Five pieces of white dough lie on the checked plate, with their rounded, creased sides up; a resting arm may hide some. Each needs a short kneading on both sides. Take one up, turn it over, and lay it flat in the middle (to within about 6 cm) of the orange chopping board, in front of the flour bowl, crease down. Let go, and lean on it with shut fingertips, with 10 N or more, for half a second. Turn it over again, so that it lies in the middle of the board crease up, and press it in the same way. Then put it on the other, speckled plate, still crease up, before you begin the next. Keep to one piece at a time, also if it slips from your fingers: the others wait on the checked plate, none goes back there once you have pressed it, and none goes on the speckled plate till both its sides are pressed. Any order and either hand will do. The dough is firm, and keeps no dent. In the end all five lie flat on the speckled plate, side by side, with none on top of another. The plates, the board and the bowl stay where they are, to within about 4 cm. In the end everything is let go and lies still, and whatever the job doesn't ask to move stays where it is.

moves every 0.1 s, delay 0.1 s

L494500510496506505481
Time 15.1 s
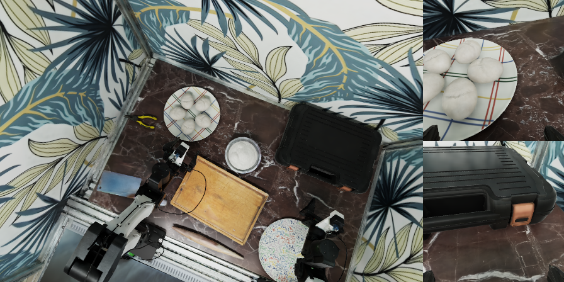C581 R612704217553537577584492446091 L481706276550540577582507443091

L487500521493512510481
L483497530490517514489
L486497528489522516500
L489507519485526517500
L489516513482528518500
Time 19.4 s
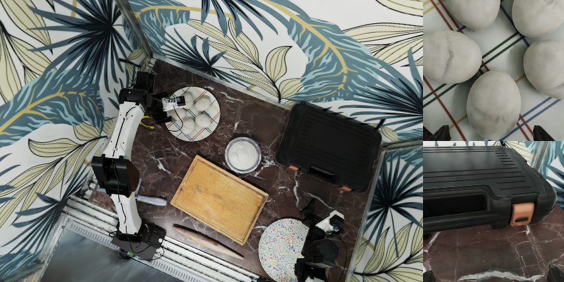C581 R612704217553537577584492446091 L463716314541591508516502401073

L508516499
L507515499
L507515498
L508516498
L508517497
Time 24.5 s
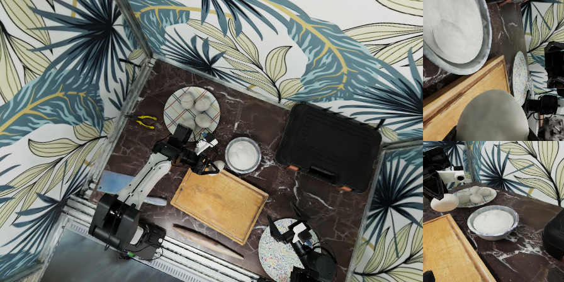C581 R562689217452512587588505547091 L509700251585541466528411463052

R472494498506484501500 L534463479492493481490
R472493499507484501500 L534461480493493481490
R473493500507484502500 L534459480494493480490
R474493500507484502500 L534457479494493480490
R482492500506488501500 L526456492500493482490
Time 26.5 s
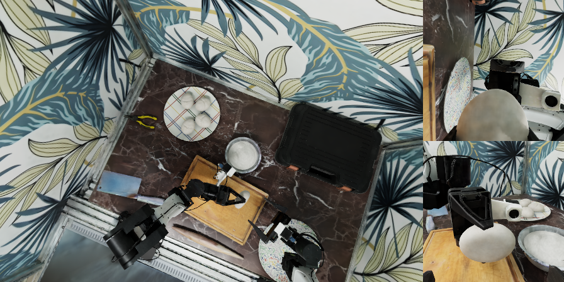C581 R543689216423501564564499577091 L532694223596506474508400505052

R496500501 L502481506506496492490
R496500501 L502481505506497492490
R496500501 L502482505506497493490
R497501501 L502483504506497493490
L501486503505498494490
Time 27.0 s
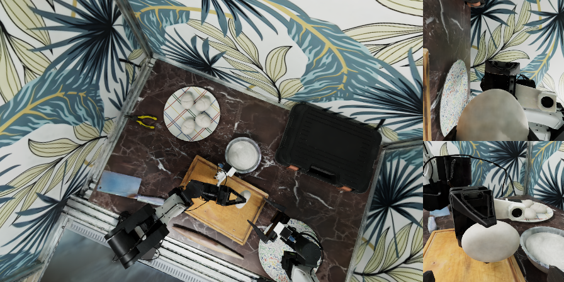C581 R542689216422500562562499578091 L533692224597503477504400504052

L501488501504499496490
L500492500502500497490
L500494499
L500495499
L500496499
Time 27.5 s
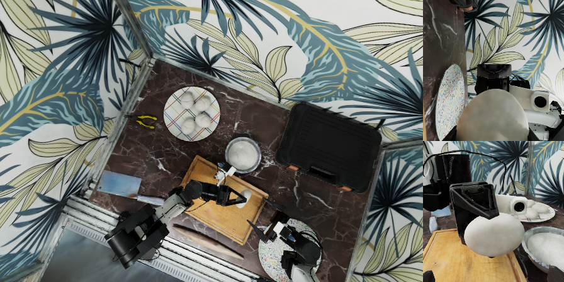C581 R542689216421500562562500579091 L533690225597500478500400501052

L500497500
L500499500
hold
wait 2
R495499505
R489498511
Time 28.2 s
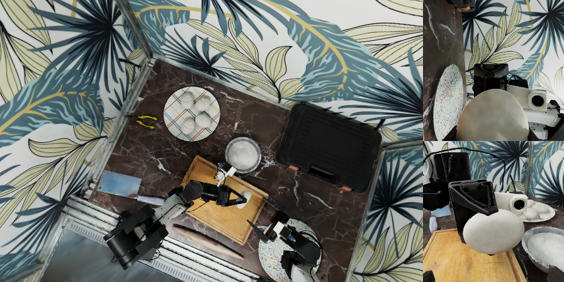C581 R542689216421500561561500579091 L533689225597500478500400500052

R485497516
R486500518
R488503518497504500500
R490505517497504500500
R492505515497504500500
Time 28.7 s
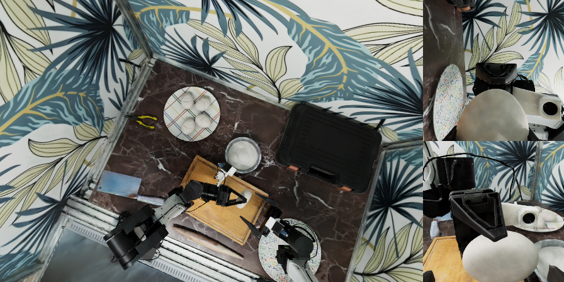C581 R534687221419498558558497581091 L533689225597500478500400500052

R494505514497504500500
R496504512497504500500
R496504511497504500500
R497504510497504500500
R497505510497504500500
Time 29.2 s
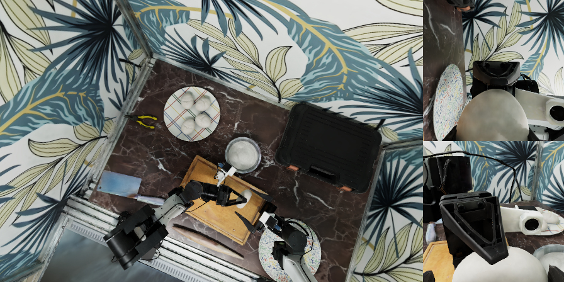C581 R530687225419499559559498581091 L533689225597500478500400500052

R497504509498504500500
R499504508498503500500
R501504506498503500500
R503503505498503500500
R503503504498503500500
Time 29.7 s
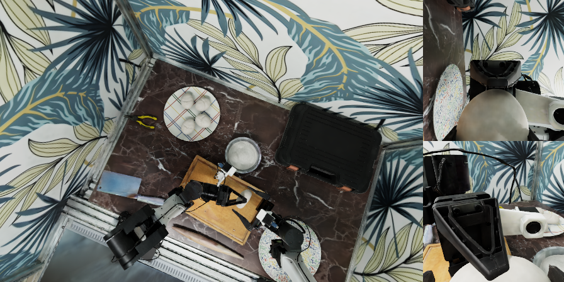C581 R529687226419499559559498581091 L533689225597500478500400500052

R503503503498503500500
R503503503498503500500
R503503503498502500500
R502503502
R501502501
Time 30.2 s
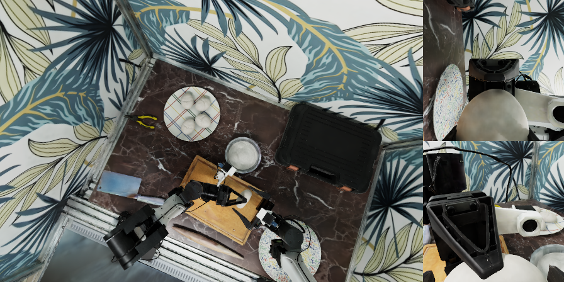C581 R529688227421499561561499579091 L533689225597500478500400500052

hold
hold
R501500500500500500493
R501500500500500500493
R500500500500500500486
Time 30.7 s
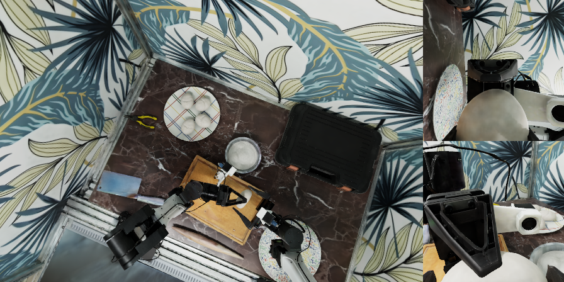C581 R529688227421500561561500579085 L533689225597500478500400500052

R500500500500500500486
R501500500500500500486
R500500500500500500486
R500500499500500500486
R500500499500500500486
